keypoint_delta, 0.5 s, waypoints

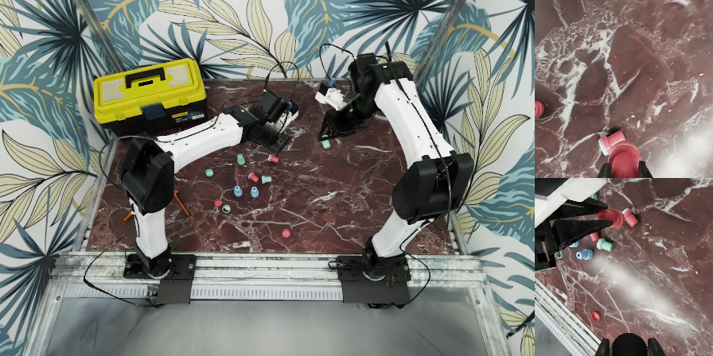R 144 655 465, -49 87 2, 78 43 46, 24. L 20 747 513, 35 86 38, 71 2 -70, 16. Camera 879, -2 89 46, 100 2 0

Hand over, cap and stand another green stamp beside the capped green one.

R499496497515508512477488490 L497529573478502514499503488
